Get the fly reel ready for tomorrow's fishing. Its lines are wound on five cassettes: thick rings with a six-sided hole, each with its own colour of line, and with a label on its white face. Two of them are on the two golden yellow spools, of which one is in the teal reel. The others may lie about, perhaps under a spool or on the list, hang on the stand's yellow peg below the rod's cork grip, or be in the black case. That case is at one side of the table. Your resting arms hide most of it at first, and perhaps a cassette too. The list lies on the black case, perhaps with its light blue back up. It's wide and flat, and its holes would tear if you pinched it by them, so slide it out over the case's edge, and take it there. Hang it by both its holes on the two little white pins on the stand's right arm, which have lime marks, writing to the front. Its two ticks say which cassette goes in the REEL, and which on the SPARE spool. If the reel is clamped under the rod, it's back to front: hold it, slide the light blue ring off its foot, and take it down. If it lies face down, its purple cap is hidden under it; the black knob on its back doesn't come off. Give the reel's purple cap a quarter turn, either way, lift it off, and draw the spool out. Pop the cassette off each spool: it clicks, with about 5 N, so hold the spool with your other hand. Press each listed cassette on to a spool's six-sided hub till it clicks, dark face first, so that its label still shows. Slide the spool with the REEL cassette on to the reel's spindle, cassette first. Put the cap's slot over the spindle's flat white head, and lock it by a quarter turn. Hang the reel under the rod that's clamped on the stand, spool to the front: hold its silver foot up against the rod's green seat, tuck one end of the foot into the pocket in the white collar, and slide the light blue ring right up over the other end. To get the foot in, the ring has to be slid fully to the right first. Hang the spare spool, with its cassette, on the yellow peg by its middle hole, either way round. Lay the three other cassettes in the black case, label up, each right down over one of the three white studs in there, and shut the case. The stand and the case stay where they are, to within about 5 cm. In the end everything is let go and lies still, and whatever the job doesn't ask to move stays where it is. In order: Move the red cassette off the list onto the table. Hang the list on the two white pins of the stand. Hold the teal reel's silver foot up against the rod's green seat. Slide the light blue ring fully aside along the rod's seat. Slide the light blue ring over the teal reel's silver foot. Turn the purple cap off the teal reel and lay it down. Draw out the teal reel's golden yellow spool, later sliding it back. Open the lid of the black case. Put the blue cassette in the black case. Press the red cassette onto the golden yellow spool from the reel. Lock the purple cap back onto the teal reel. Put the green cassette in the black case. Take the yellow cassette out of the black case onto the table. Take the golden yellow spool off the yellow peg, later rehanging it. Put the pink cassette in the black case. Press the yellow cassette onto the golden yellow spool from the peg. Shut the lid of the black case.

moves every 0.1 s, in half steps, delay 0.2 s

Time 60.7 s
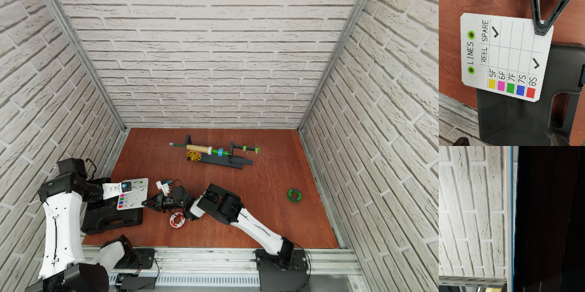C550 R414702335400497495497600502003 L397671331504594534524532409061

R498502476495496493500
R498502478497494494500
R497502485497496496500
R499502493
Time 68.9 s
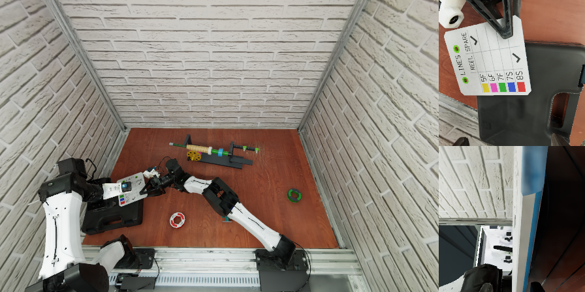C550 R411702345419500441500600501030 L397671331504594534524532409061

hold
R500498500500500500494
R500498500500500500494
R500498500500500500488
R500498500500500500488
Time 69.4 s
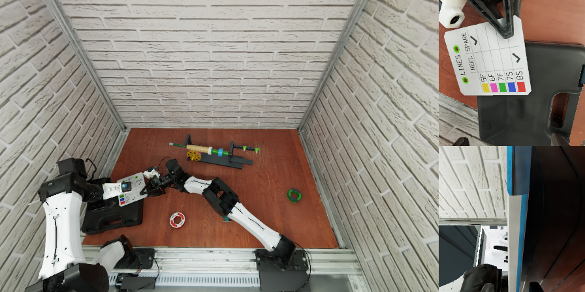C550 R411702345419500441500600501025 L397671331504594534524532409061

R500498500500500500489
R500498500500500500492
R500498500500500500493
R500498500500500500495
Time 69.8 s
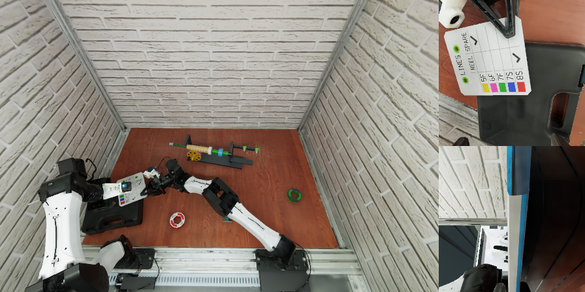C550 R411702345419500441500600501008 L397671331504594534524532409061

hold
hold
hold
R500498500500500500504
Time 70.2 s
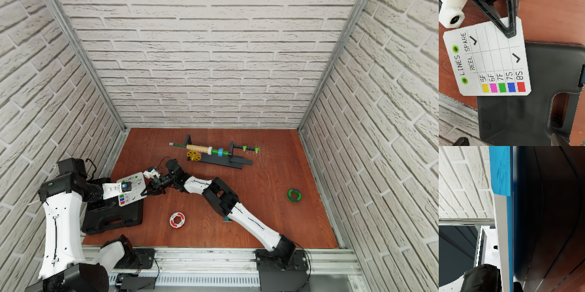C550 R411702345419500441500600500003 L397671331504594534524532409061

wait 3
R502494501
R503488499
R506474494501504503500
R510462490503508504500
R518438476503516504500
R524416465506522506500
R542406466512524507500
R551402467522524510500 L500500500500498500500
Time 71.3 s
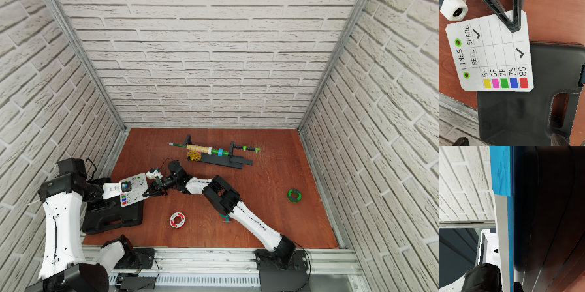C550 R416701342416502446503600498003 L397671331504594534524532409061

R542406475528520516500
R549416486536516518500 L515500506504494493500
R560430495540514518500 L531500510507492488500
R577444498541512514500 L542500515508490482500
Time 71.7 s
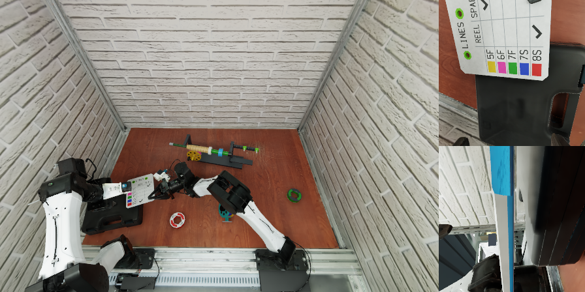C550 R424693338411506455506600502003 L397671331504594534526532409061

R556450502534508512500 L536502513509494484500
R559450510535510511500 L550506517510492478500
R566454505536510509500 L566508521511490472500
R584460497536510505500 L585506528514490467500
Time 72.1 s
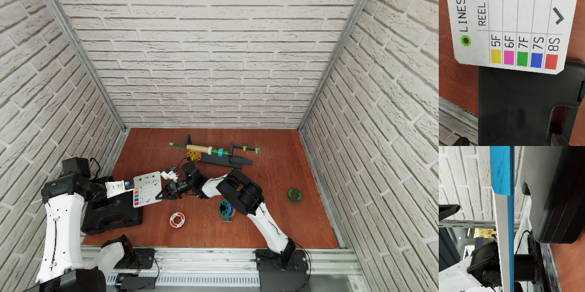C550 R434690338409510459504599515003 L402670333508592537531533411061

R559460497531506506500 L563502522513490473500
R561460502535508508500 L561500525514488471500
R568466502535508508500 L567500528515488469500
R587472496535508504500 L583502533515490465500
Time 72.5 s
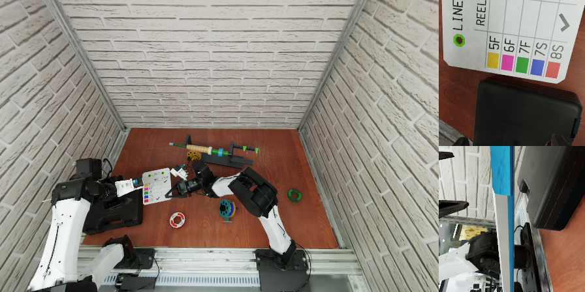C550 R446686338407514465505596527003 L412671335518589542537534413061

R563468499529506505500 L563500526513490473500
R562466500531506506500 L560496532514488471500
R568472497534506505500 L565494535518488469500
R586480494536506502500 L582496535520490465500
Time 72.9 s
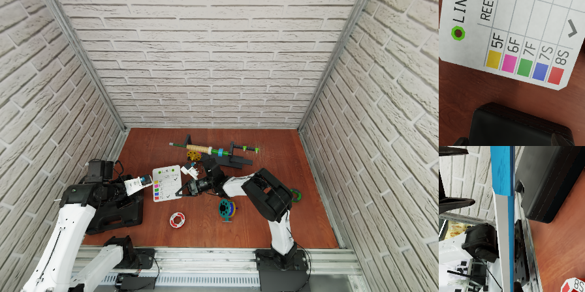C550 R457684339406518472506593537003 L422672338527584547543533416061

R563478494529504502500 L561492530516490472500
R566480501532504504500 L561486534517488470500
R570486498533504503500 L565486539519486470500
R588494495534506501500 L577490539521488466500
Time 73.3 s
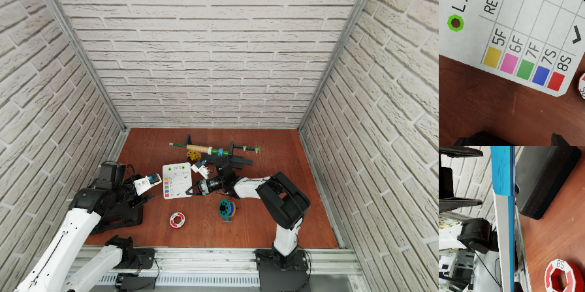C550 R468682340405521479508587548003 L433672340537577551549531419061

R566488493529502502500 L557488534517488473500
R565488495530502503500 L554480539521484471500
R569494495533500503500 L563476543522486469500
R585500493536500502500 L579482540522488464500
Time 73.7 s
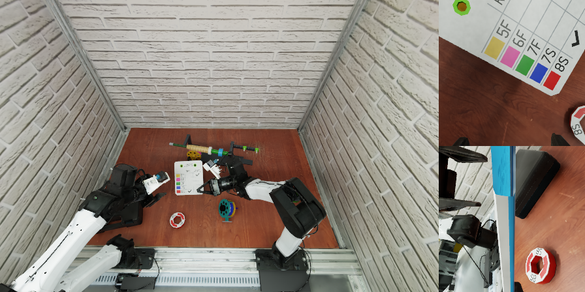C550 R480682343404524487512580559003 L443673343544570556555528421061

R566496493529500502500 L558480535520488472500
R562498491530498503500 L556476539522486469500
R566504493533498503500 L562474540523486467500
R578508496536500502500 L579476540523488463500
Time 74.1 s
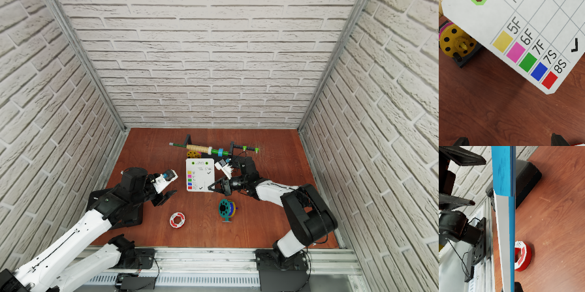C550 R491683345404526496516571568003 L453673345551561560560525424061

R560502495529498502500 L558476535519488470500
R555506492530496503500 L557470537521486466500
R558510496532496504500 L562464537524486461500
R571518501535498504500 L577468534524488458500
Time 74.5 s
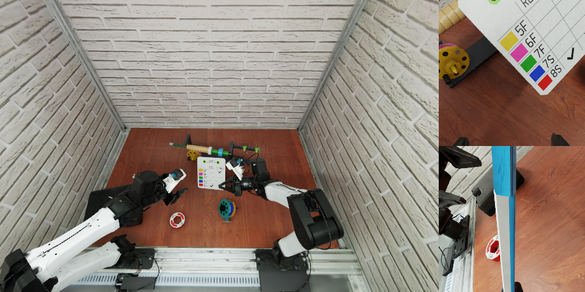C550 R502685349404528504521560577003 L463674348556552564564521426061

R552512497528498504500 L556472527521490466500
R547518494526496503500 L554462530522488464500
R549526495526496503500 L558456531524486461500
R563536503528498504500 L575464531524488458500
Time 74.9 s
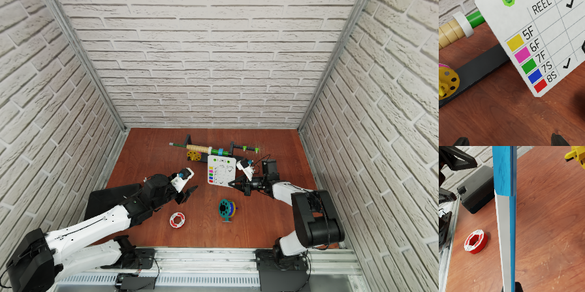C550 R513687353405527513525547585003 L473675351561542568568517429061

R549526498520498505500 L553468523520488465500
R543522497522496506500 L549466523520488465500
R546518503527498506500 L553462523522488462500
R558522512528500507500 L568472522520490461500
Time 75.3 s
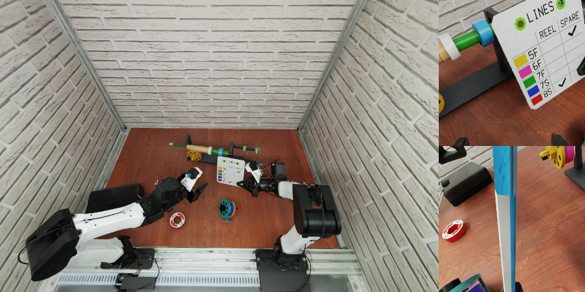C550 R523693356406527520530537588003 L484675353563532571572512431061

R544512511523500508500 L549472519517490466500
R541506514526498508500 L553458521518490464500
R539504513525498509500 L560444524523490460500
R542508515523500508500 L567452524521492463500
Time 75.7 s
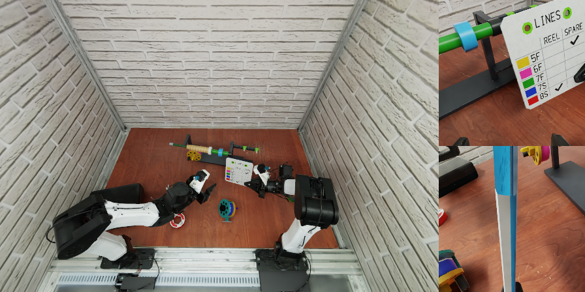C550 R533698360407526527534526590003 L492680355563525573574508433061

R540508511517502510500 L556464518516492468500
R519498499513498510500 L532458513514492471500
R508492502508494511500 L515452511514492476500
R502488508505494512500 L503456506511494481500
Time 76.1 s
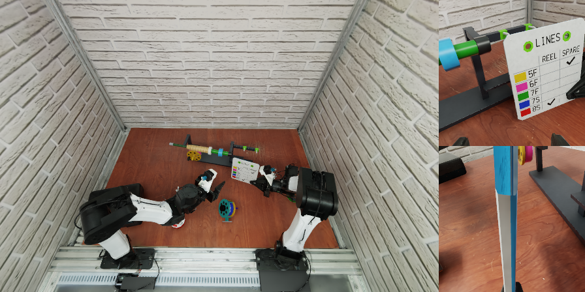C550 R540702364409524533537516591003 L502681357564516575575503434061

R503490511500496512500 L502464505509496484500
R502492505498496512500 L503470504507496488500
R499490502498496512500 L503472504509496489500
R501490503498496512500 L503478502508498491500
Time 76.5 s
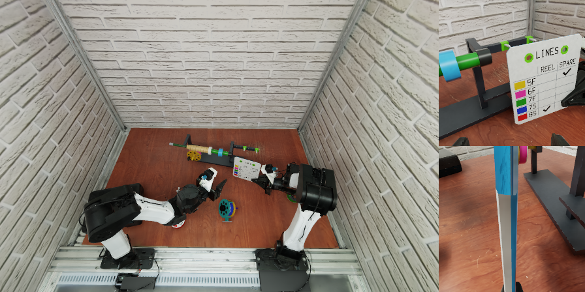C550 R542703367408523533536512593003 L502678358564512576576501436061

R499490502497498514500 L502484501504498493500
R501490503495498513500 L500494500
R498490499495498513500
R497486496495498513500
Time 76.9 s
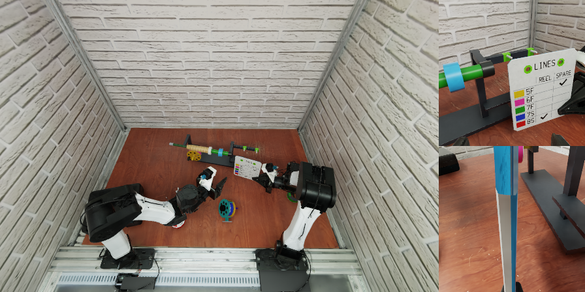C550 R543704369408523532536511593003 L502675358563507577577500437061

R493486492495498513500
R492486489495498513500
R492488489495498513500
R493488487493498512500
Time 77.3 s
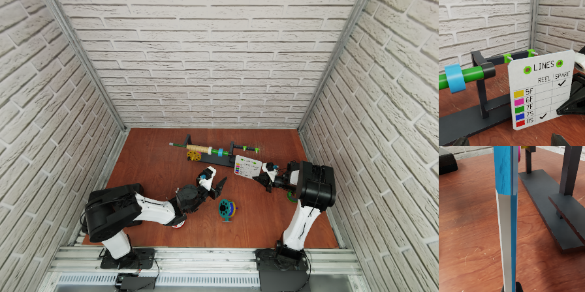C550 R543704371408523533536511593003 L502675358563507577578500437061

R493490487493498512500
R494494490495498509500
R497496494494498506500
R498500495
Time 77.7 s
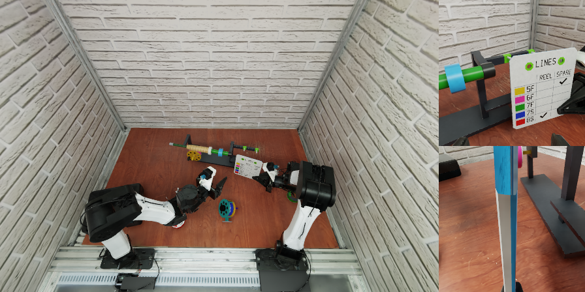C550 R543702370407519532534513593003 L502675358563507577578500437061

hold
hold
R502500505
R502500505
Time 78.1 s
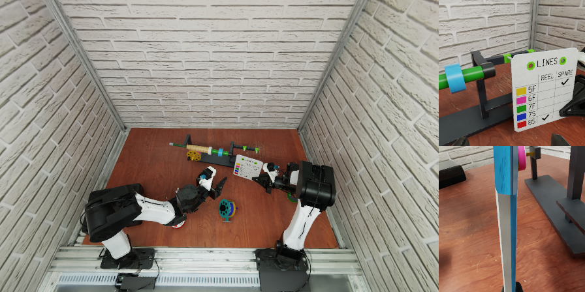C550 R542702368407518531534517593003 L502675358563507577578500437061

R503500504
hold
hold
hold
